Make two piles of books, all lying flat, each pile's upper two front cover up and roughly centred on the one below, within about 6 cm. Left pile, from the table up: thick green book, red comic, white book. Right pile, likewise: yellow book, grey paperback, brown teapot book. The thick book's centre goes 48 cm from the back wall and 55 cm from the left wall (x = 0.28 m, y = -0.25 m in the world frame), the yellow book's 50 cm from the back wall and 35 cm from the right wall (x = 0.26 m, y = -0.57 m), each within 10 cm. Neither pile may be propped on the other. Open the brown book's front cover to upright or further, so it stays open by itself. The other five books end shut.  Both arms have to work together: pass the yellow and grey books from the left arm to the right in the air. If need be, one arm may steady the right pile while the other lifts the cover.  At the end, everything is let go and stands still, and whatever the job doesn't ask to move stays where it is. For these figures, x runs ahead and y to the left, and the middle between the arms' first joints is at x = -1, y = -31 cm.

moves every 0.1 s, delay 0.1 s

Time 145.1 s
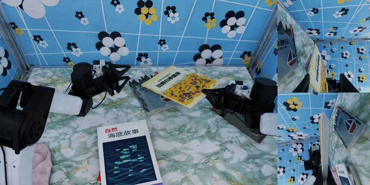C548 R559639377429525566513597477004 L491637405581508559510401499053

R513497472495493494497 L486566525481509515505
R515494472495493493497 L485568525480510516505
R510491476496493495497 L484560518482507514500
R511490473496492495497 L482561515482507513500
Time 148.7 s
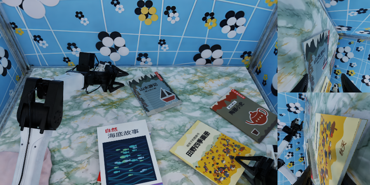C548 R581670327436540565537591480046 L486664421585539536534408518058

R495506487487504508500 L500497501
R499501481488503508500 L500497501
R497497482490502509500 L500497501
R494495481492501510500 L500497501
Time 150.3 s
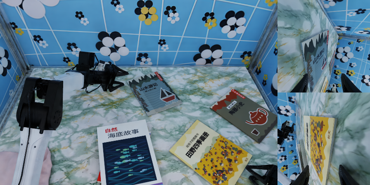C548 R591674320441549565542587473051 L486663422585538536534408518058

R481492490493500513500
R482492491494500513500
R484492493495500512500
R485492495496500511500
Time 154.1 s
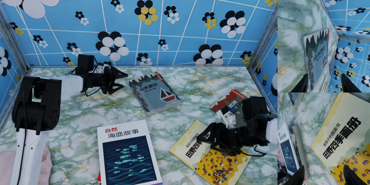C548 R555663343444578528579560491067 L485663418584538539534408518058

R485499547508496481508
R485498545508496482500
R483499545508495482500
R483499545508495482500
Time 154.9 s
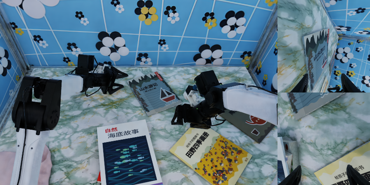C548 R538666365464591521593534512082 L485663418584538539534408518058

R481500538506492482500
R481501537505491481500
R483500534505492483500
R483501534505491482507
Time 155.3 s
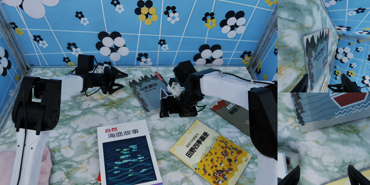C548 R530667374473594519595522522082 L485663418584538539534408518058

R485501530504491482507
R487500529505492484500
R489501524505493485500
R493501519504495486500
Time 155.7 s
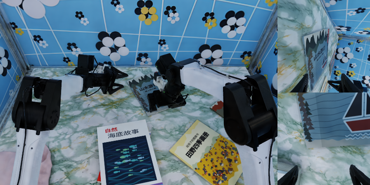C548 R522668383484597518594509533088 L485663418584538539534408518058

R494500519504496488500
R495499518504496490500
R497499515504497491500
R498499514505498492505
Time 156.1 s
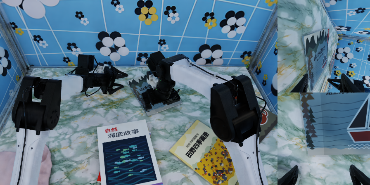C548 R519669386490598517593503537088 L485663418584538539534408518058

R497499513505498492505
R496499513505498492500
R494499515505497492500
R496500513505498493500
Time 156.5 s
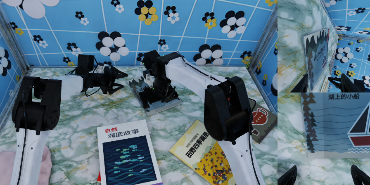C548 R517669388494598517592499540093 L485663418584538539534408518058

R499499510505499494500
R502499508504500495500
R501498509505500496500
R500498510506500497500
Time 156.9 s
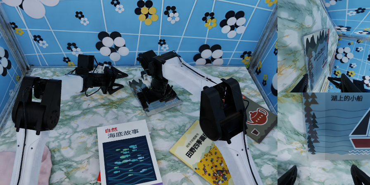C548 R517669388496599516591497542093 L485663418584538539534408518058

R500498510506500497500
R499499510505500498500
R498499508504500499500
R498499506503500500500
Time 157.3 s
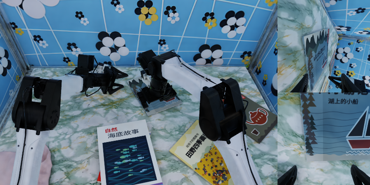C548 R517669390499598519591493541093 L485663418584538539534408518058

R499499504
R499499502
hold
hold
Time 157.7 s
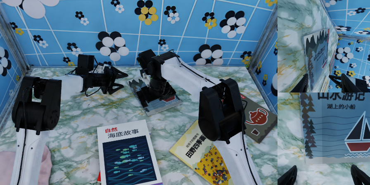C548 R517669391499598521591492541093 L485663418584538539534408518058

hold
R500511499 L502505502
R499523500500500500500 L504510503
R500529499 L506515504
R500530499 L507519505
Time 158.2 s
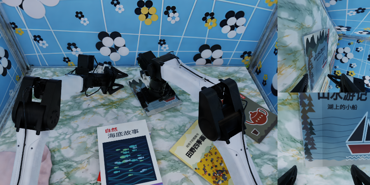C548 R517673391499598521591492541093 L485663418584538539534408518058

R501524499499500500500 L508523506
R502521498498500500500 L508528507
R508516498498500499500 L509530508
R512513499498501498500 L508529508
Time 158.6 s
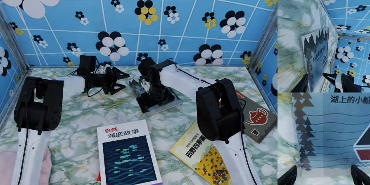C548 R517678391499598521591492542093 L488665419584538538534407517058

R515511500498501498500 L508524508
R514509501498501498500 L507520508
R517509501498502498500 L506519508
R518509501497502498500 L505521508
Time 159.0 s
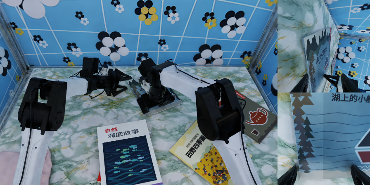C548 R518679392499598521590492542093 L489667419584538538534407516058

R515509499497502498500 L504525507498498500500
R513509498497501497500 L504528506497498500500
R512508498497501497500 L504527505497498501500
R512508498497501497500 L503525505497498501500
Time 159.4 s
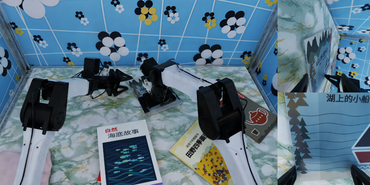C548 R519679392498598521590492542093 L490668420584538538534408517058

R512508498497502497500 L503521505497498500500
R512508498497502497500 L502519505497498500500
R512508497497502497500 L501520504497498500500
R511508497498501497500 L501521504497498500500
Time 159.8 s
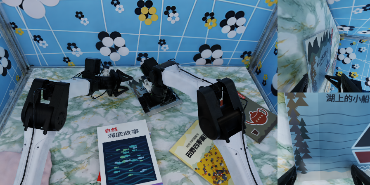C548 R519679392498598521590493542093 L491669420584538538534408517058

R509508497498501497500 L501521504497498501500
R508508497498501497500 L501519503
R508508496498501497500 L501512501
R508508496498501497500 L501508499
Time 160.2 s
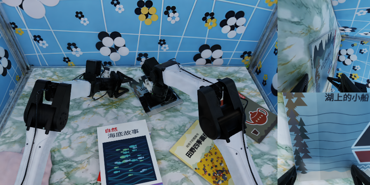C548 R519679393498598521591493542093 L491672421584539539534408518058

R508508497498501497500 L500508499
R508508497498501497500 L500508498
R508508496498501497500 L499508498
R508508496498501497500 L499508498
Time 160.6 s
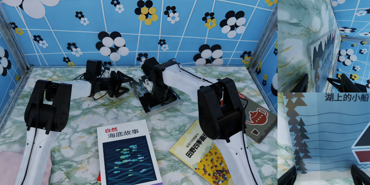C548 R519679393498598521591493542093 L491672422584538539534408518058

R508508497498501497500 L499508497
R508508497498501497500 L499507497
R508508496498501497500 L499507497
R508507497498501497500 L499507497
R508508497498501497500 L499507497
R509517491495501497500 L500507497
R510525486492501496500 L500507497
R510527485491501496500 L500506497
R510531481490501495495 L499507497
R509535478489501495495 L499507497
R508537476488501495500 L499507497
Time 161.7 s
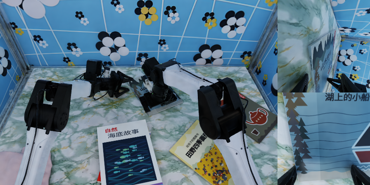C548 R519679392498598520591494542090 L491672422584538539534408518058

R509540474486501495500 L499507497
R509540473486501495500 L499507497
R509543472485501495493 L499507497
R510545470484501495493 L500506497
R511547468483501495495 L499506498
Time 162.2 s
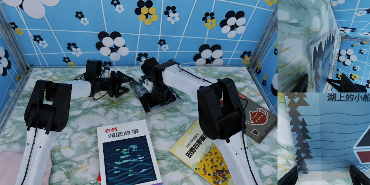C548 R519679392498598520590493542085 L491672422584538539534408518058

R512549467482501494500 L500507497
R512549467482501494494 L500506497
R513549467482501494494 L500506497
R513548467482502495500 L499507497
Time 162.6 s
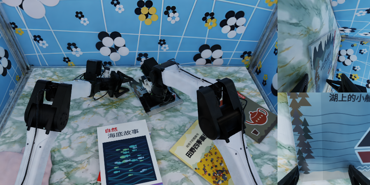C548 R518679392498598520590493543082 L491672422584538539534408518058

R514548467482502495500 L499506497
R514549467482502495500 L499506497
R514548468482502495500 L500507497
R514549467482502495500 L500506497
R514548467482502495500 L500507497
R514548467482502495500 L499506497
R514549467482502495500 L499506497
R514548467482502495500 L500507497
R514549467482502495500 L500506497
R514548468482502495500 L500507497
R514548468482502495500 L500507497
R514548467482502496495 L499507497
R515546468481502498505 L499506497
R515545468480503500490 L500506497
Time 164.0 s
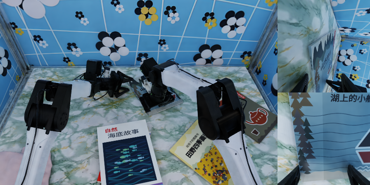C548 R518679392498598520590493543080 L491672422584538539534408518058

R516544468479503502494 L500506497
R517544469478504503493 L500507497
R518543469478505505495 L500507497
R518544469478504503495 L499507497
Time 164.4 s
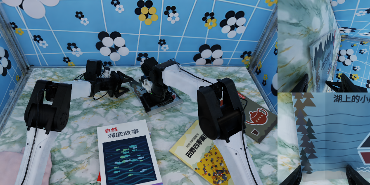C548 R517678392493598518590498544074 L491672422584538539534408518058

R518545469479504501500 L499506497
R518545469480504499506 L500507497
R518546469480504498500 L500507497
R519546469480504498500 L499506497
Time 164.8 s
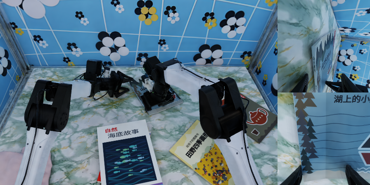C548 R517678392491598517590501544073 L491672422584538539534408518058

R519546469480504498500 L499507497
R519546469481504498500 L500506497
R519546469481504498500 L500507497
R519546469481504498500 L500507497
R518543471481505499500 L499506497
R518543471480505501500 L499507497
R518544470480505501500 L500506497
R519545469479505500500 L500506497
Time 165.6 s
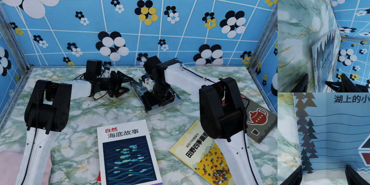C548 R517678392489598516590503544073 L491672422584538539534408518058

R519545470480504499500 L499506497
R519545470480504498500 L500507497
R519546469480504498500 L500507497
R519546469480504498500 L500506497
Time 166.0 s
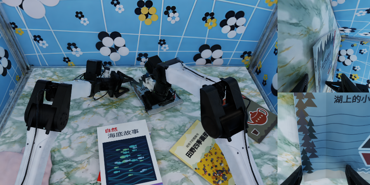C548 R517678392488598516590504544073 L491672422584538539534408518058

R519546469481504497500 L499507497
R519546469481504497500 L499506497
R518546469480505498504 L504506499
R518545470480505500500 L508505501
R517545469480504499500 L512505503
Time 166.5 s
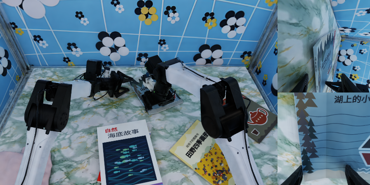C548 R517678392487598515590505544071 L491672422584538539534407517058

R517546469480504499500 L515505503
R515546468480504499505 L518505504
R514546467480504499500 L520506505497500500500
R514546467480504499500 L519506505497500500500
